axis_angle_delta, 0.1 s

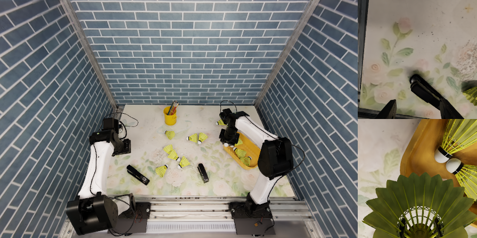R 334 -230 110, 2 -7 -100, -40 -91 6, 31. L 247 348 189, 30 5 -95, 17 -99 0, 52. Camera -122 62 883, 64 0 -77, 0 -100 0

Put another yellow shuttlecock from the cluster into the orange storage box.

right position: -0.8 -5.3 1.2; rotation: 0.16 -0.03 0.99 28.3; gripper: 0.0
left position: 0.0 0.0 0.0; rotation: 0.41 -0.55 -0.73 0.1; gripper: 5.3
